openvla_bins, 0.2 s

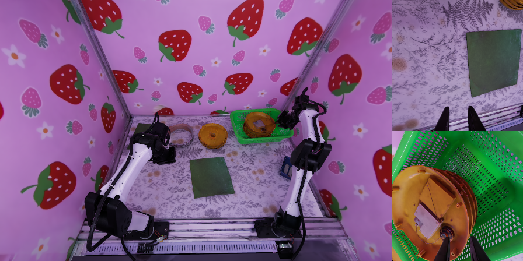R 502 -40 971, -14 23 96, 71 70 -6, 23. L -119 147 773, 28 46 84, 96 -19 -21, 20. Camera 874, 0 -64 -77

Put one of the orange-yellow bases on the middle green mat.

128 128 128 128 128 128 59 128 128 128 128 128 128 54
